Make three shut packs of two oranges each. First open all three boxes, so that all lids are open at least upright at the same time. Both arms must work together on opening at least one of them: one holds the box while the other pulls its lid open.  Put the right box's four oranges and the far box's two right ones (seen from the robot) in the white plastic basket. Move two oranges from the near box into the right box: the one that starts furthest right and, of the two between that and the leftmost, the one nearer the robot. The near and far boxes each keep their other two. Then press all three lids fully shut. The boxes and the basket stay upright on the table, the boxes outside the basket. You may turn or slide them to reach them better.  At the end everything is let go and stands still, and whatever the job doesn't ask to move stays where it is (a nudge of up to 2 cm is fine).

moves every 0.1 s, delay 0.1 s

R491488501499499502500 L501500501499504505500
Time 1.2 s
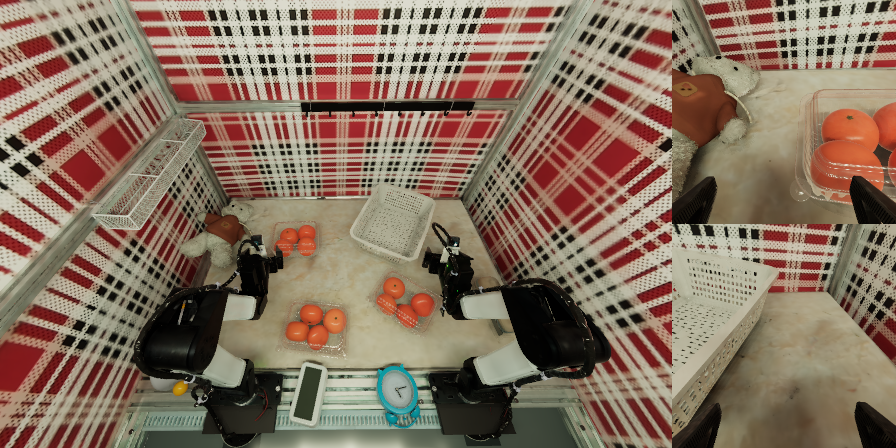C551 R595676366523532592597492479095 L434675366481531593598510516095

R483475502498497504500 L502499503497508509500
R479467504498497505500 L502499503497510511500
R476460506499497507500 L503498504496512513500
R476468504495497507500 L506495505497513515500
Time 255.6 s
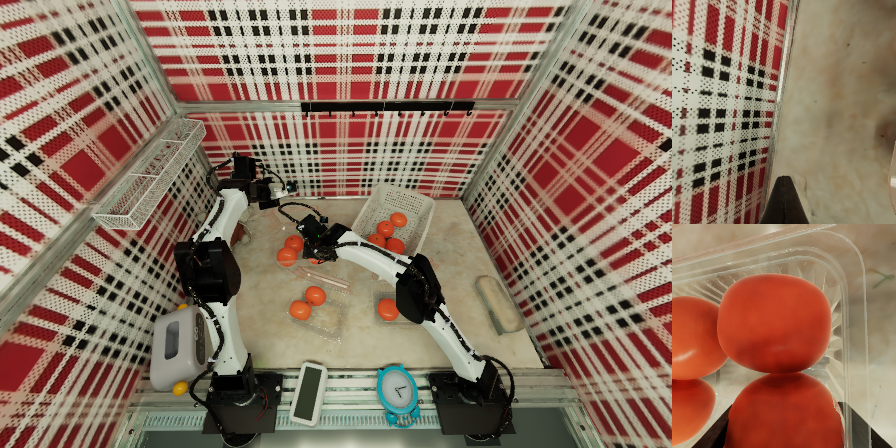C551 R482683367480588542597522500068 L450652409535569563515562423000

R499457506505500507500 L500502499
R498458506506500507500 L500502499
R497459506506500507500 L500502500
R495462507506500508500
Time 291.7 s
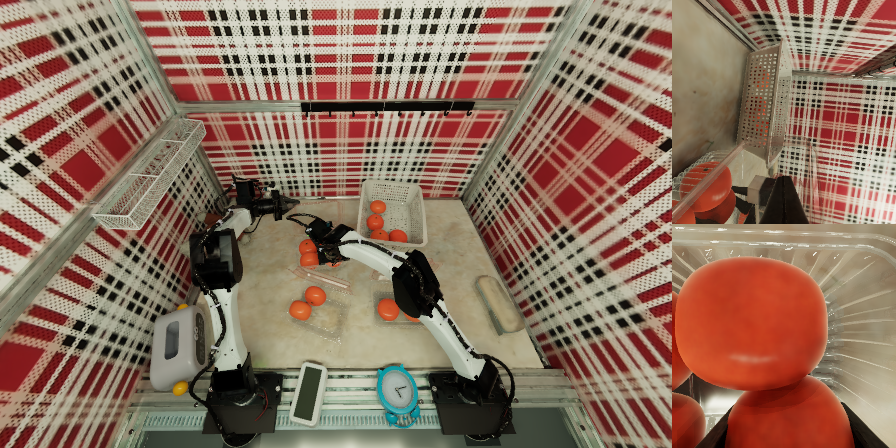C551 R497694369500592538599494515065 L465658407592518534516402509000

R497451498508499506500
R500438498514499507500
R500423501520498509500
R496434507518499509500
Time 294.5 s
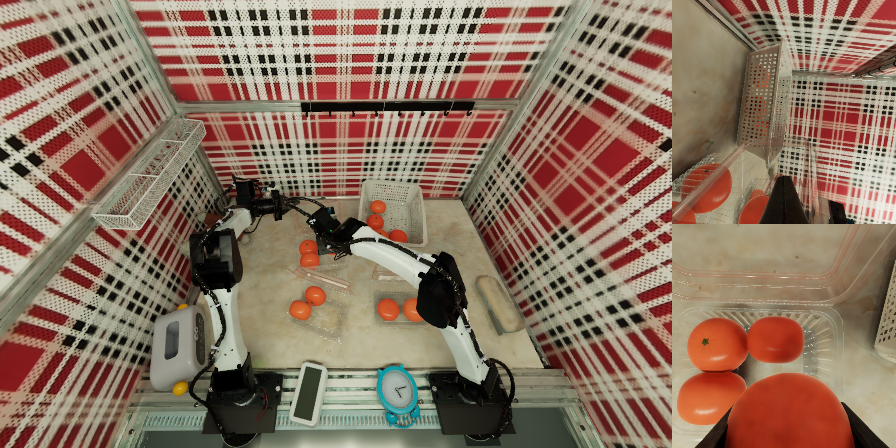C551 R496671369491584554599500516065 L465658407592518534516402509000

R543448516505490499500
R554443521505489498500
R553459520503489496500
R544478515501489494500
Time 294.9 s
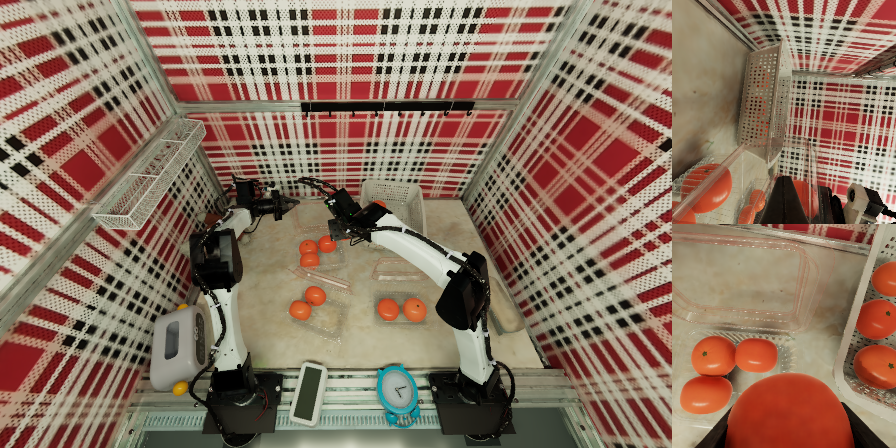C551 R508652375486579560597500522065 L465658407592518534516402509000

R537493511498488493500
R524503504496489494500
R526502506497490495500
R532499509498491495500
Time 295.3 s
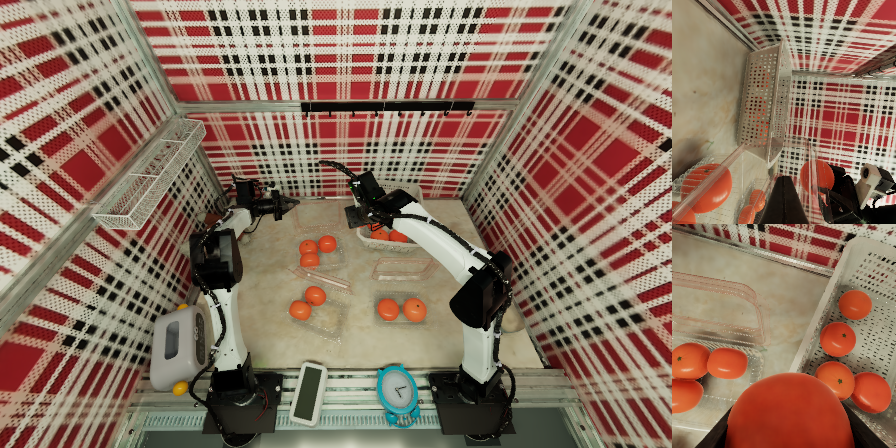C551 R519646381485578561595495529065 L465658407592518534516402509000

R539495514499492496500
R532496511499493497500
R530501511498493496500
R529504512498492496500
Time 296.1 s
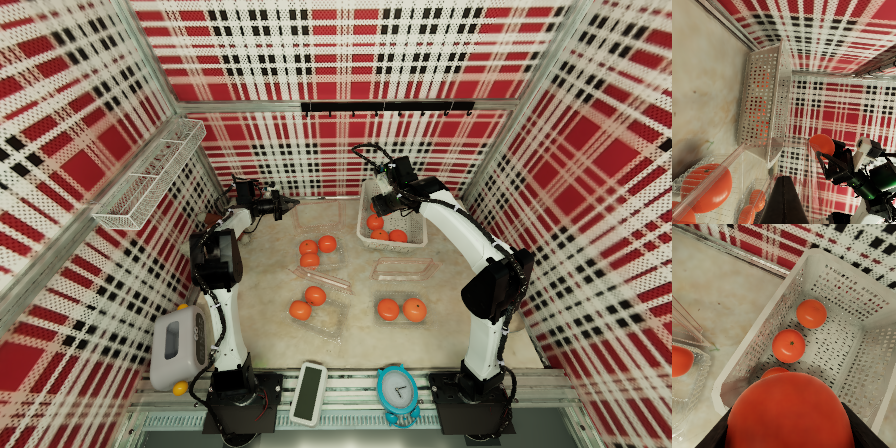C551 R541642391488578562592486536065 L465658407592518534516402509000

R528530521495493494500
R521531518495495495500
R520537520495495495500
R517540520495495495500
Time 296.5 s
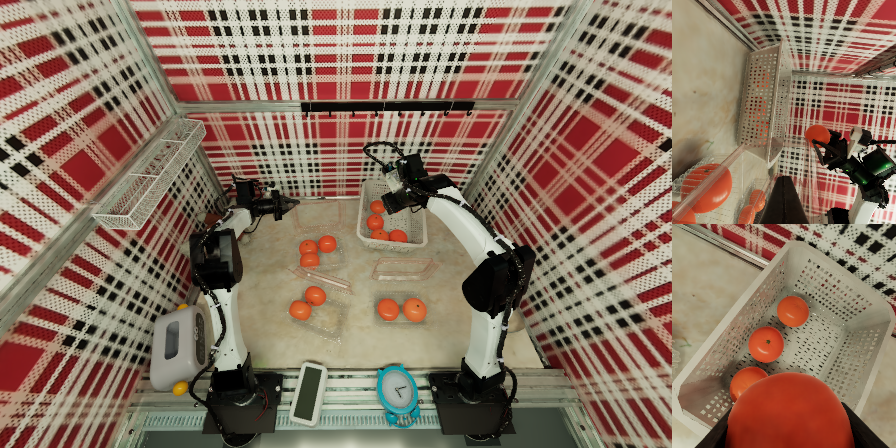C551 R550646396491580560590481539065 L465658407592518534516402509000

R518545523496495494500
R513541519496496496500
R514544518496497496500
R512548517496498496500
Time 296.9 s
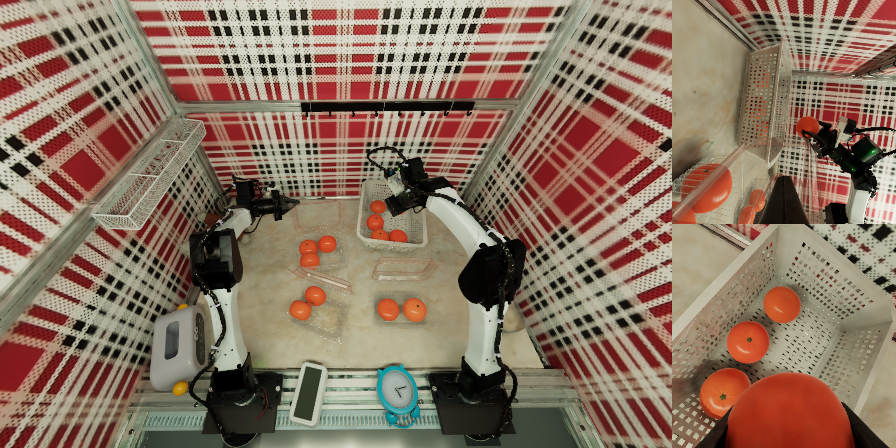C551 R556655402494581558588476542065 L465658407592518534516402509000

R513557518495498496500
R511555513494499496500
R511557510494499497500
R509552508495500498500
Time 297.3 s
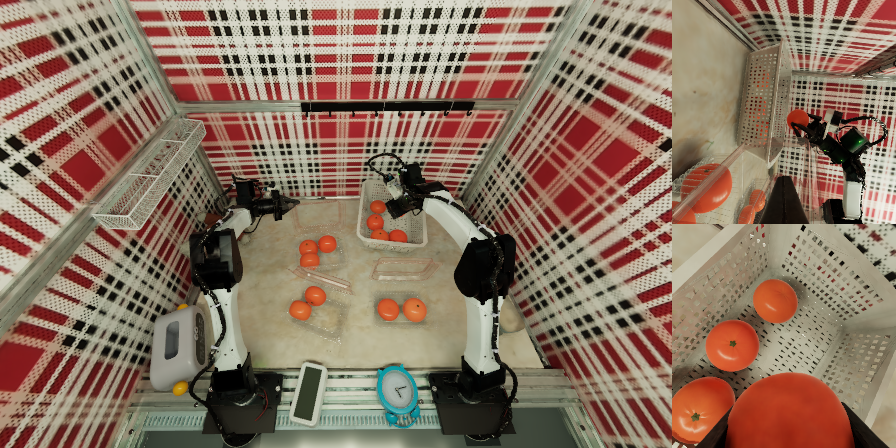C551 R558664406496582557586474543065 L465658407592518534516402509000

R508549508496500499500
R508548508496501499500
R509544506496501499500
R509541504496501499500
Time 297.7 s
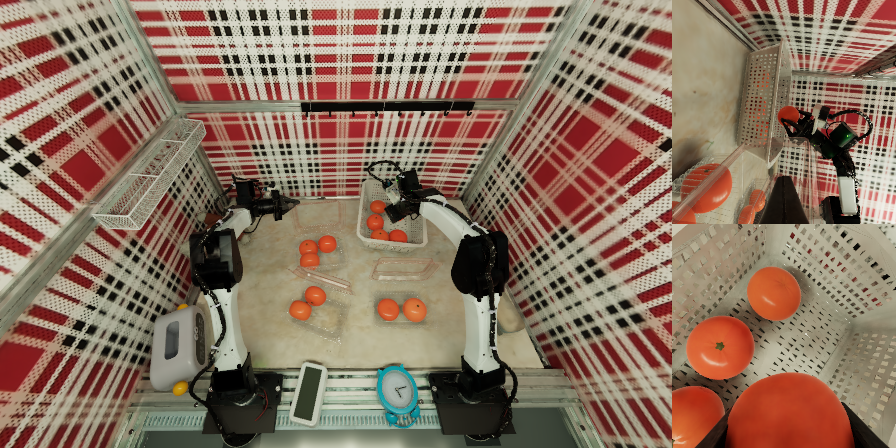C551 R559672408497583556586473543065 L465658407592518534516402509000

R508537502496500499500
R508536501496500500500
R508536500496500500500
R508536500495500500500
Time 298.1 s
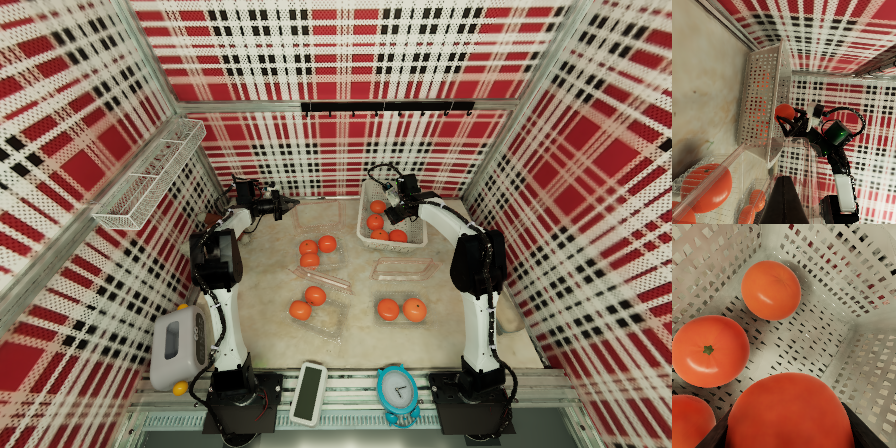C551 R560675409498582557586473543065 L465658407592518534516402509000

R507536499495500500500
R506534499495500500521
R506533498495500500521
R506531498495500500513
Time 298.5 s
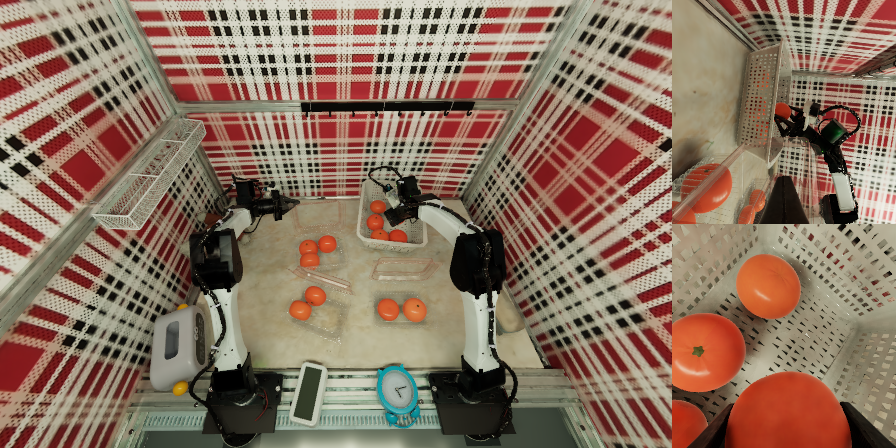C551 R560678410498582557586472543078 L465658407592518534516402509000

R506531497495500500500
R506531496494500500500
R506530495494500500500
R506530495494500500500
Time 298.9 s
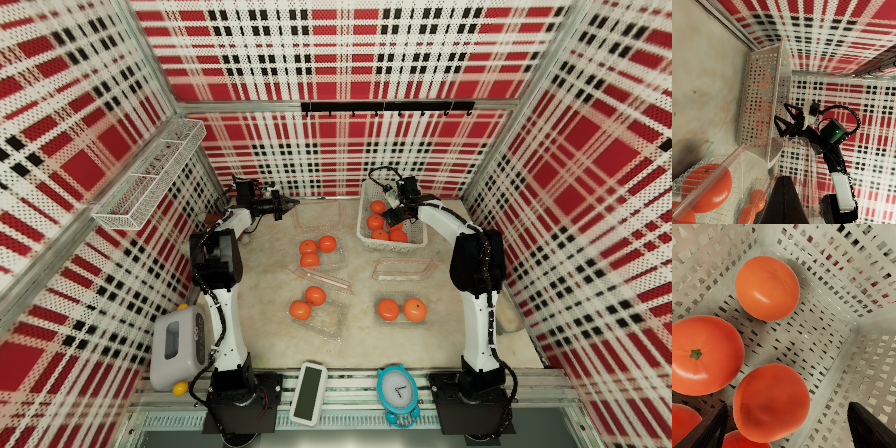C551 R560678410498582557586472542085 L465658407592518534516402509000

R506529495494500500500
R505527496494500500500
R502517497496499500500
R499505498
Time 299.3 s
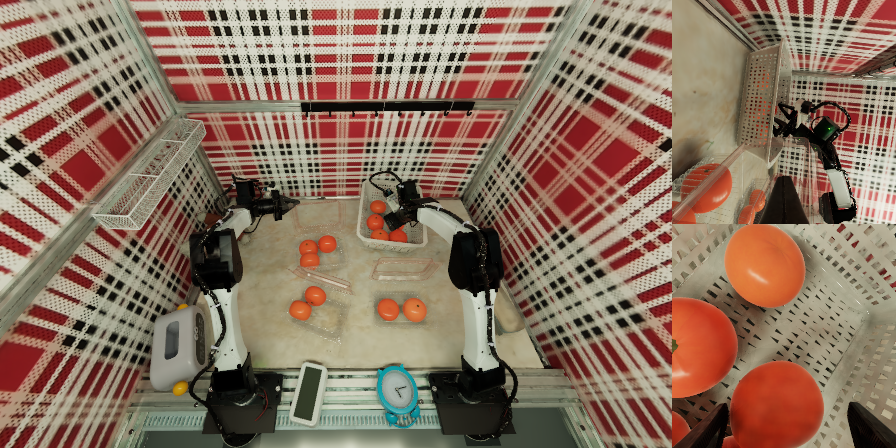C551 R563685409500584554586473543085 L465658407592518534516402509000

R497497499
R498496500
R498495500
R499495500
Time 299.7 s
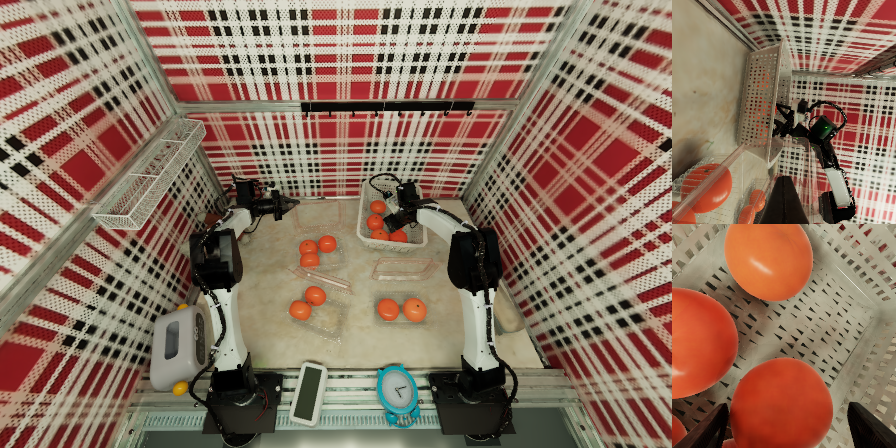C551 R562687409499585552586474544085 L465658407592518534516402509000

R499496500
R499496500
R499496500
R499496500
R500496501
R500496501
R500496501
R500496500
R500496501
R500496501
R500496501
R500496501
R500496501
R500496501
R496482498
R493468496
R491459496
R483455491503504503500
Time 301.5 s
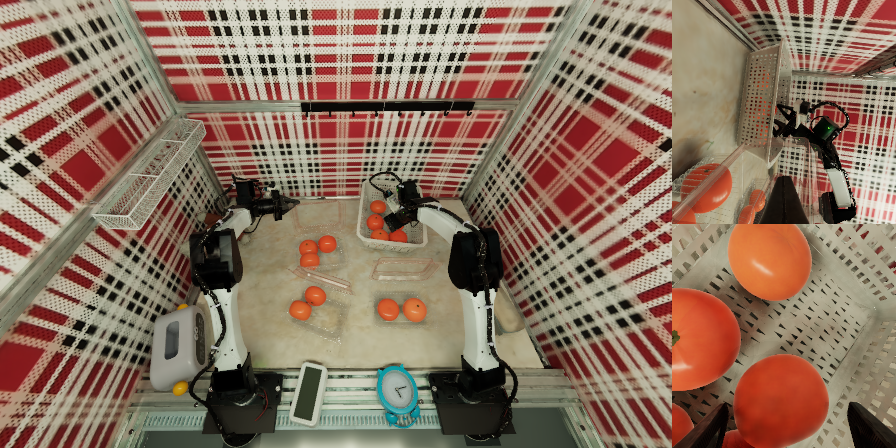C551 R562681409499585553586474544085 L465658407592518534516402509000

R476461482502508505500
R472469475500511507500
R481485481499510505500
R482491480498512506500
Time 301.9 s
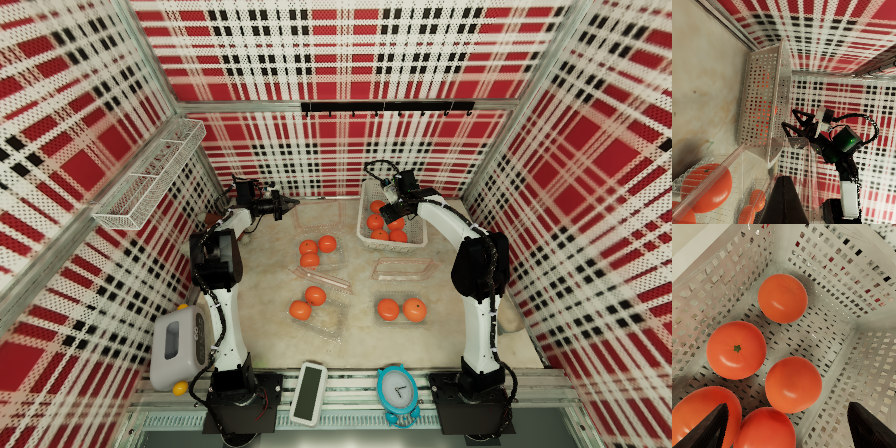C551 R554667405496582557588477540085 L465658407592518534516402509000

R483493479498514506500
R478489475498516507500
R483491481499512505500
R480489481500513506500
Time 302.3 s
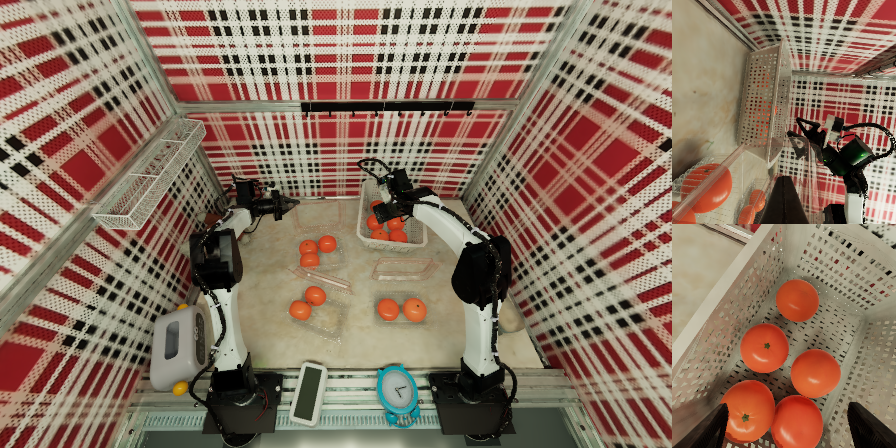C551 R546662400495582558593483532085 L465658407592518534516402509000

R480489481500515507500
R476488478500517508500
R481492483500513506500
R478490484501513507500
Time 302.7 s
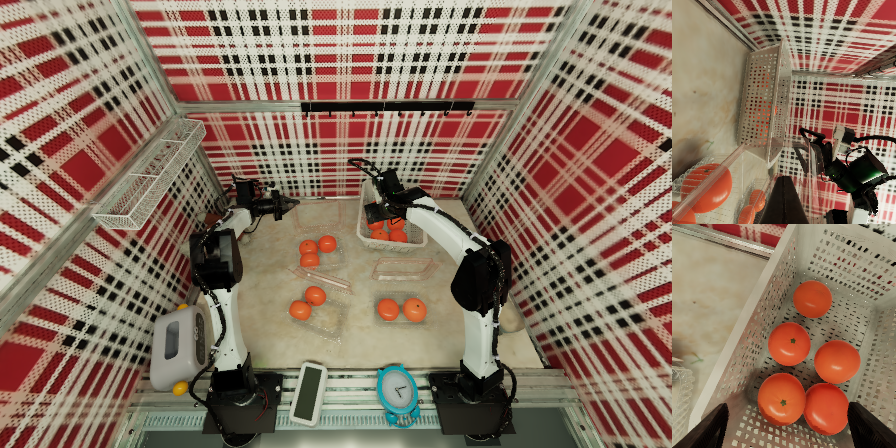C551 R538658394495581559597489523085 L465658407592518534516402509000

R477489485502516508500
R472486483502518509500
R465487482503518511500
R462491483503519512500
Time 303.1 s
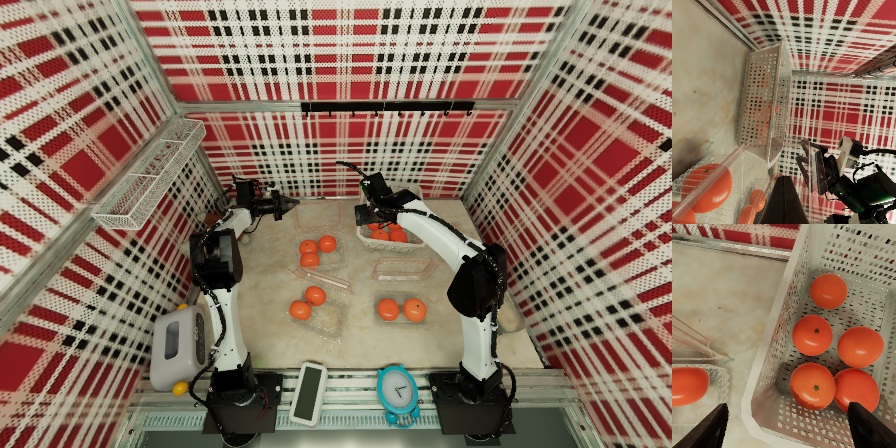C551 R526653387494579561599499511085 L465658407592518534516402509000

R468499485502519511500
R470508489501520511500
R468519492501520511500
R470527495500519509500
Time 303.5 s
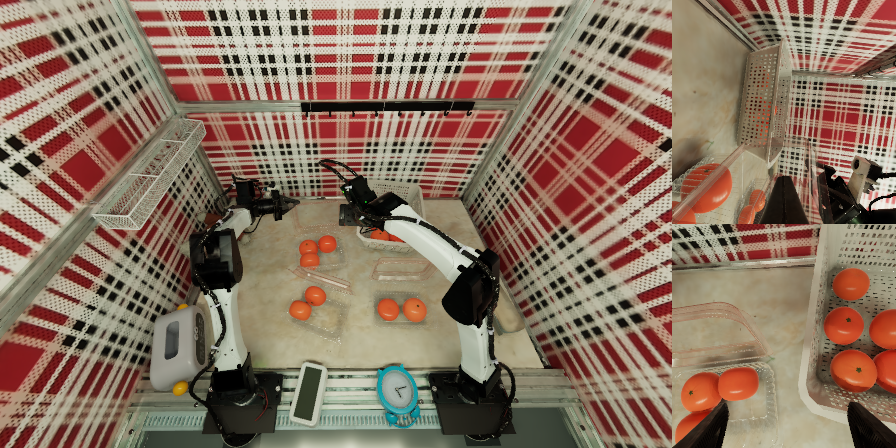C551 R516649382491577564599511500085 L465658407592518534516402509000

R470539499499518509500
R470544503499518510500
R472543506500518510500
R480534507501515507500
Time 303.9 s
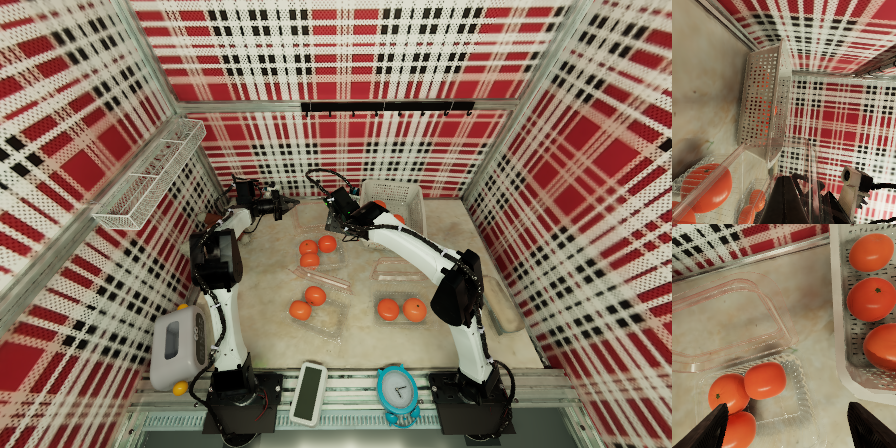C551 R506656379492577563597521486085 L465658407592518534516402509000

R484531509502512506500
R488528510502511505500
R489529511502510504500
R490534508501509502500
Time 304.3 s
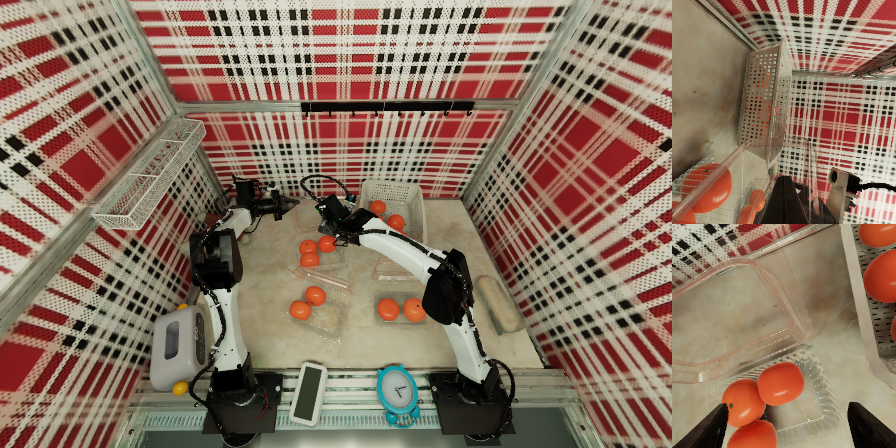C551 R501661380491576565593530478085 L465658407592518534516402509000

R490533506501507501500
R492529505501506500500
R494528505501506500500
R496531505500506499500
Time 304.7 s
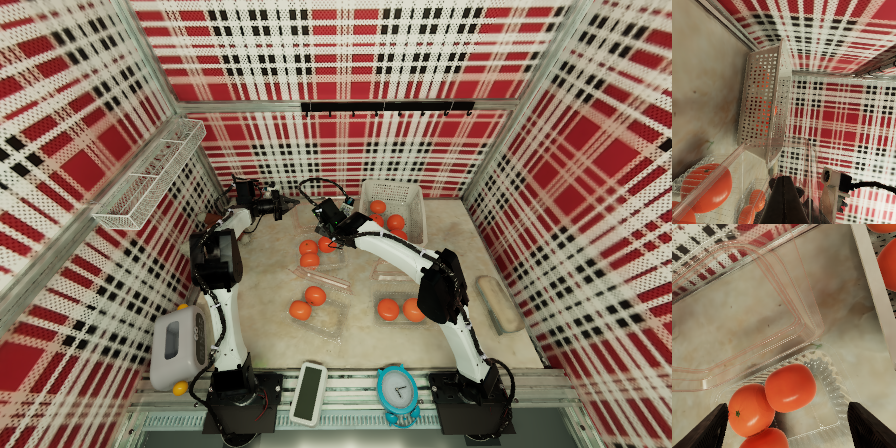C551 R498664381490575566590534475085 L465658407592518534516402509000

R496534504499506498500
R496535503498505497500
R497532502498504497500
R498526502499504497500
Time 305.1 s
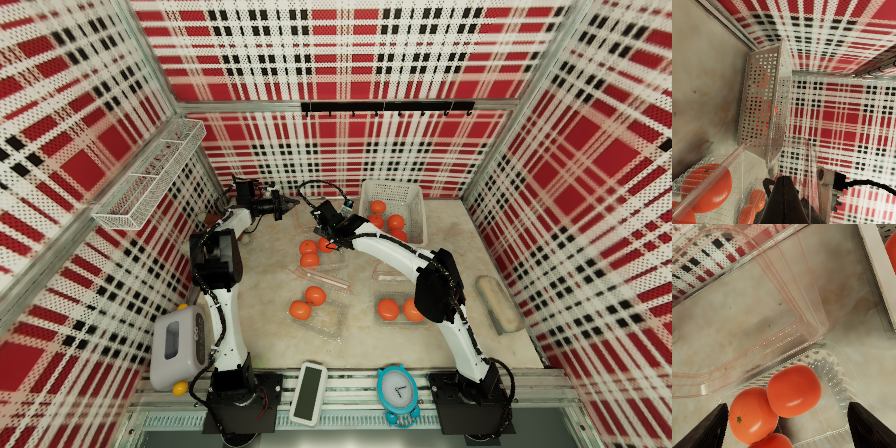C551 R497668381491575566589536472085 L465658407592518534516402509000

R499520503500504497500
R499519503500503497500
R499519503500503497500
R499519503500503497500
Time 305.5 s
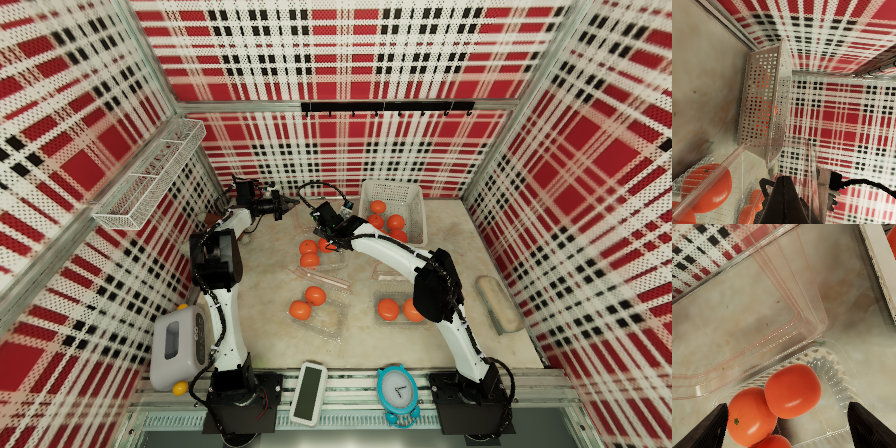C551 R497669381491575566589536471085 L465658407592518534516402509000

R500517502500502497500
R500511501
R501503501
hold
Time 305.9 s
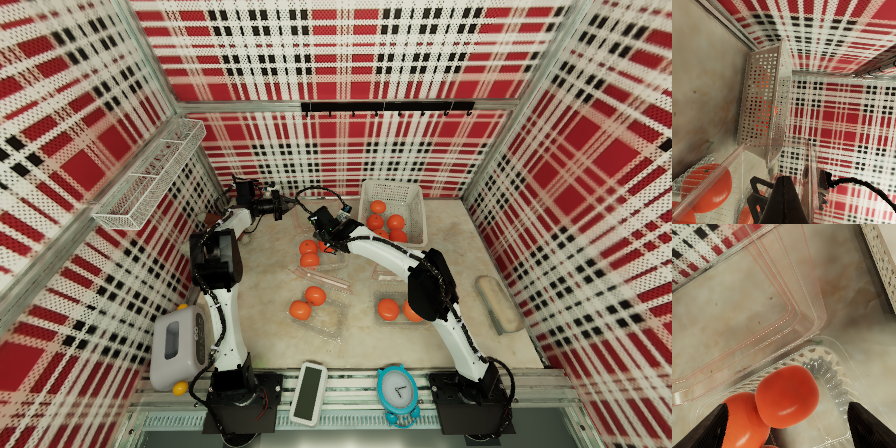C551 R497674382495576565589533469085 L465658407592518534516402509000

hold
hold
hold
hold
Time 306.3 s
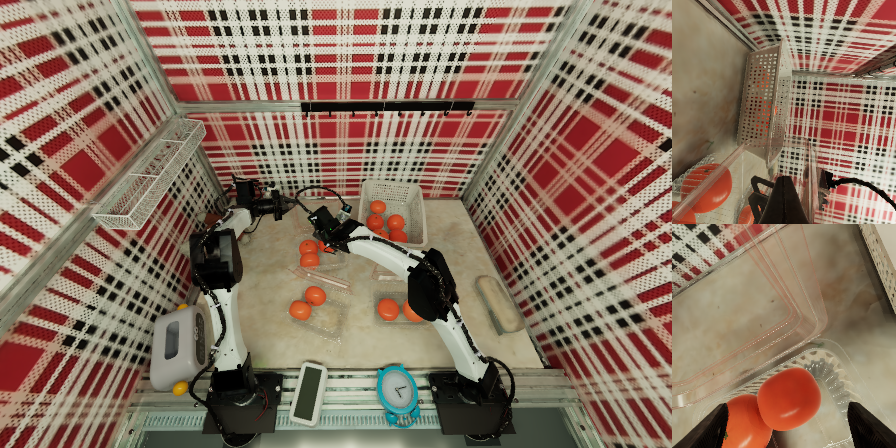C551 R496673382495575566589534469085 L465658407592518534516402509000

R498512499
R496524499498501499500
R493532499
R491538500
R491534501
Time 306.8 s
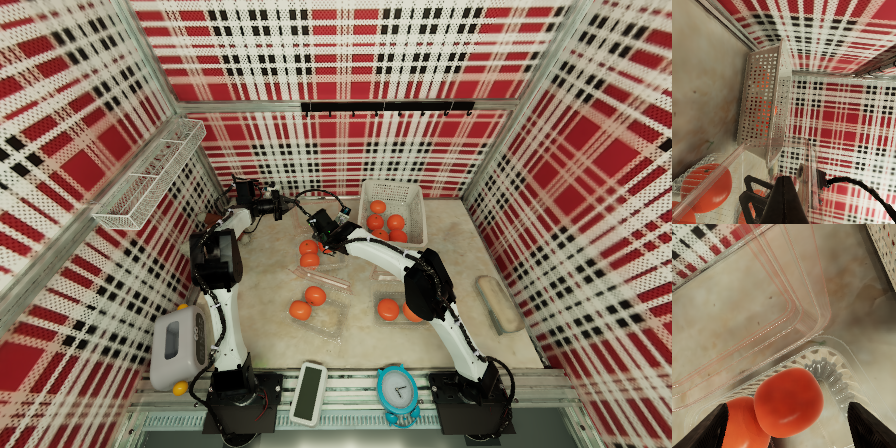C551 R495678382495575566589533468085 L465658407592518534516402509000

R492526502
R493519503
R493517503
R493516503
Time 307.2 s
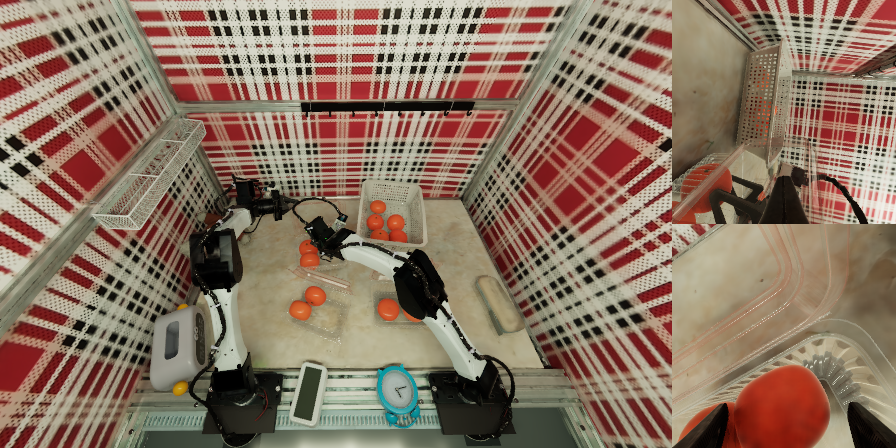C551 R493687383496576565589532468085 L465658407592518534516402509000

R493516502
R495512502500500500494
R496506502500500501494
R497501502501500501487
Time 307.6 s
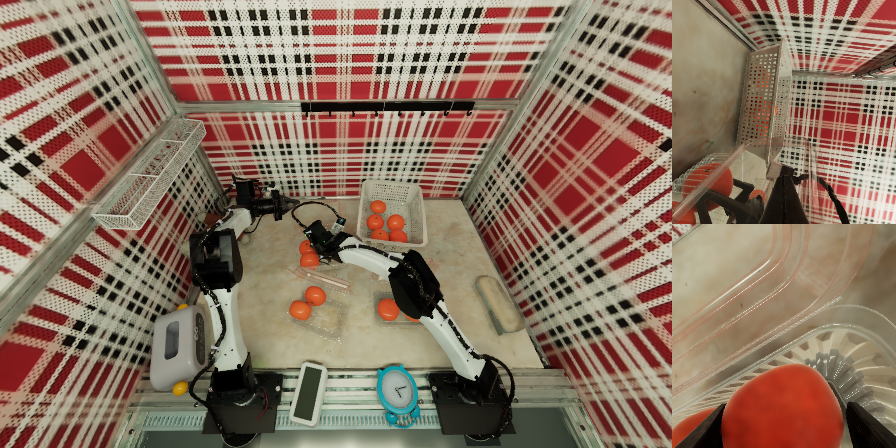C551 R492691383496576564589532468081 L465658407592518534516402509000

R497500502501500501487
R498500501501500501487
R499501501500500500487
R499501500500500500487
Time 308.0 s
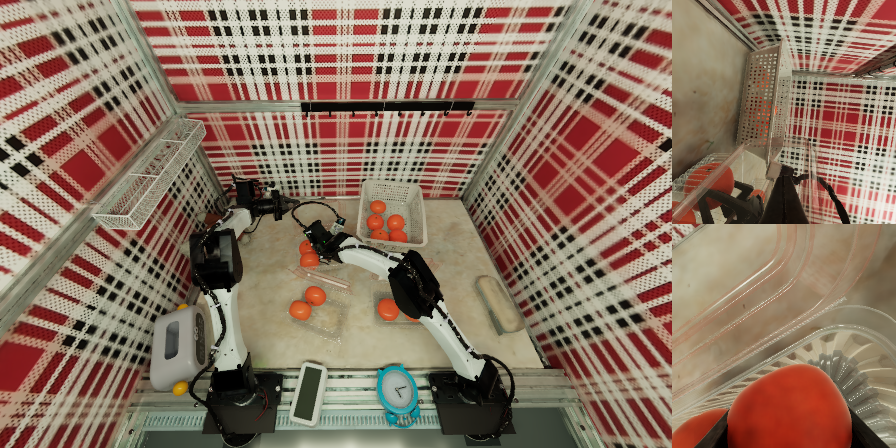C551 R492691383496576565589533468065 L465658407592518534516402509000

R499501500500500500487
R499501500500500500494
R499501500500500500494
R499501500500500500494
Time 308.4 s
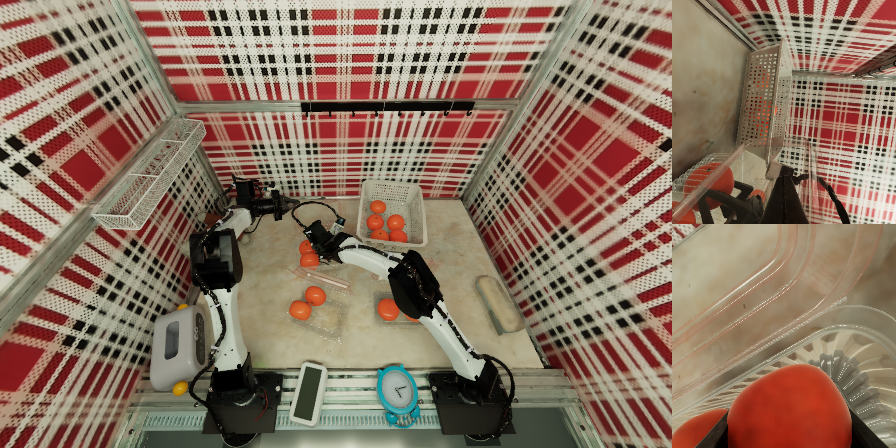C551 R492691383496576565589533468065 L465658407592518534516402509000

R499500500500500500504
hold
hold
R503494499
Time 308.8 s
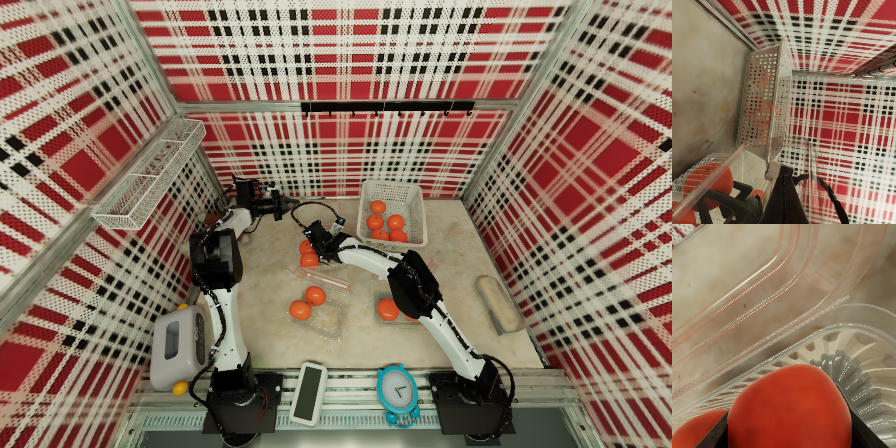C551 R491692383495576565589533468065 L465658407592518534516402509000

R505489499
R510473497
R515457495
R521437493
R525419493
